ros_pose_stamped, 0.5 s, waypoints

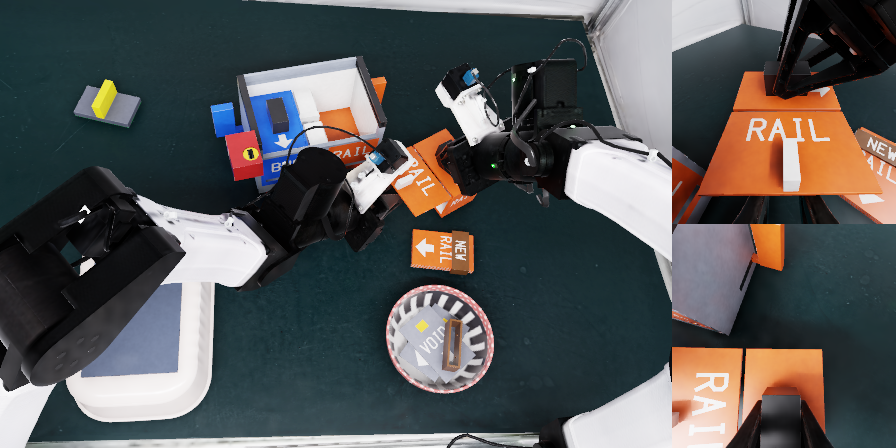R 406 -235 83, 51 28 -81, 49 -87 0, 22. L 363 -151 58, 46 -81 -38, -87 -49 -1, 20. Camera 1 2 714, 43 -10 -90, -5 -99 9
right_pose: {position: {x: 0.4058, y: -0.2346, z: 0.0826}, orientation: {x: -0.921, y: -0.241, z: -0.297, w: 0.077}}
right_gripper: {position: 0.0220}
left_pose: {position: {x: 0.3626, y: -0.1508, z: 0.0576}, orientation: {x: 0.715, y: -0.421, z: 0.483, w: 0.279}}
left_gripper: {position: 0.0201}

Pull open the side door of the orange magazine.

right_pose: {position: {x: 0.4063, y: -0.2338, z: 0.0836}, orientation: {x: -0.920, y: -0.241, z: -0.297, w: 0.084}}
right_gripper: {position: 0.0000}
left_pose: {position: {x: 0.3652, y: -0.1577, z: 0.0832}, orientation: {x: 0.711, y: -0.415, z: 0.490, w: 0.286}}
left_gripper: {position: 0.0198}
